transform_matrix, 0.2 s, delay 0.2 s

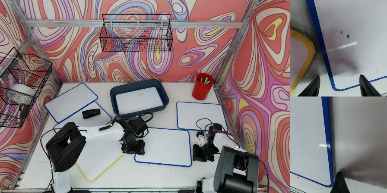R 178 -308 13, 2 31 -95, -10 -94 -31, 0. L 207 -10 20, -7 -20 -98, -20 -96 21, 63. Camera -140 -53 883, 65 0 -76, 0 -100 0
right matrix: 0.995 -0.098 0.018 0.178 -0.099 -0.944 0.313 -0.308 -0.014 -0.314 -0.949 0.013; gripper: 0.000
left matrix: 0.977 -0.199 -0.070 0.207 -0.210 -0.957 -0.203 -0.010 -0.027 0.213 -0.977 0.020; gripper: 0.063

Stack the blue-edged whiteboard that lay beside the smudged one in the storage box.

right matrix: 0.995 -0.094 0.033 0.183 -0.099 -0.947 0.306 -0.299 0.002 -0.308 -0.952 0.010
left matrix: 0.982 -0.183 -0.040 0.214 -0.187 -0.956 -0.224 -0.027 0.003 0.228 -0.974 0.015
